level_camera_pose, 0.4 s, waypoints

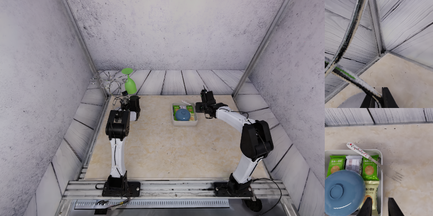R 264 722 626, -3 72 69, 100 5 0, 20. L -309 765 718, -73 20 66, 69 16 71, 8. Camera 882, 0 76 65, 100 0 0
R566680407497572569600505500020 L423691429427520566569516571008

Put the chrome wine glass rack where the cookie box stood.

L422678430426509566567505574000
